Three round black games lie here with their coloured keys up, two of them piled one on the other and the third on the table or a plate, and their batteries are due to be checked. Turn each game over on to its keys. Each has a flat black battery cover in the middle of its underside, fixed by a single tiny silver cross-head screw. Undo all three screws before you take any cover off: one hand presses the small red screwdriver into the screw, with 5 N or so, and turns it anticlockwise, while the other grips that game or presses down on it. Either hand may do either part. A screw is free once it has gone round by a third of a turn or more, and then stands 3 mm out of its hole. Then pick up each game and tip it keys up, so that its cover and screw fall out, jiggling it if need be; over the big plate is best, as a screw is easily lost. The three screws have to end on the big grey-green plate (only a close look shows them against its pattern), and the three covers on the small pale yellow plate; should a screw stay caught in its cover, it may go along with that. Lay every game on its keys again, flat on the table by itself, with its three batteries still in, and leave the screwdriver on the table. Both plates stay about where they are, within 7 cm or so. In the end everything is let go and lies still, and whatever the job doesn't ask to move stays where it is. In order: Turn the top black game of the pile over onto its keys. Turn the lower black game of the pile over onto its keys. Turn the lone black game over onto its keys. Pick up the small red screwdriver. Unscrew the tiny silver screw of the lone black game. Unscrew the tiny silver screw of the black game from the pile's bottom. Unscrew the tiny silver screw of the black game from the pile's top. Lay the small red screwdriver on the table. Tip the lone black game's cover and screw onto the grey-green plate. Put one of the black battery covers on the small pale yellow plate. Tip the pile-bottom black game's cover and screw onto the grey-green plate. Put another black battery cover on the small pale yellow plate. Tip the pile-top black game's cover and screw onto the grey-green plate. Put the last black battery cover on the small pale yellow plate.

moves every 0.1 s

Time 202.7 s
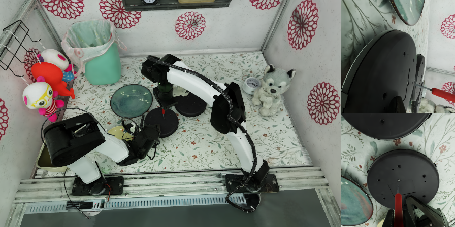C558 R491679377493600506548509413009 L482698360532544584517410541000

R500504500 L498506497
R500504500 L498506497
R500504500 L498506497
R500504500 L498506497
R500503500 L498506497
R500503500 L498506497
R500503500 L498506497
L498506497
L498506497
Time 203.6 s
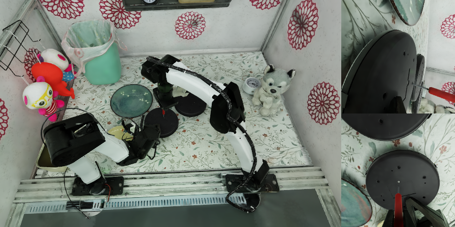C558 R492680377493600505548508413009 L482698360532544584517410541000

L498506497
R501497501 L498506497
R501495501 L498506497
R501494501 L498506497
R501493502 L498506497
R501496501 L498506497
R501499500 L498506497
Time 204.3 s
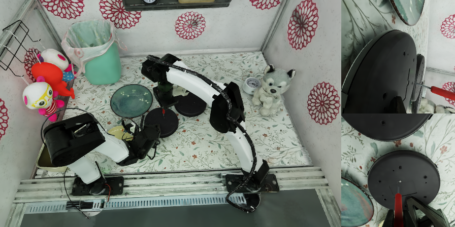C558 R492679378493600506548508413009 L482698360532544584517410541000

L498506497
L498506497
L498506497
L498506497
L498506497
L498506497
L498506497
L498506497
L498506497
L498506497
R500501500 L498506497
R500503500499500500492 L498506497
